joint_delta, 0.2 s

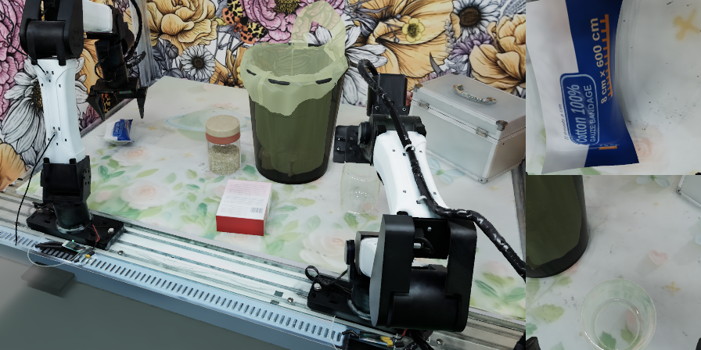R joints 15 33 33 -37 0 0, 228 -243 182, 77 21 -60, 26 -97 -1, 93. L joints 16 107 83 -65 1 -10, 335 400 87, 2 0 -100, 45 -89 1, 94. Camera -580 -327 668, 77 29 -57, 35 -94 0

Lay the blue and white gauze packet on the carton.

R500500500500500500501 L515518522481496461501
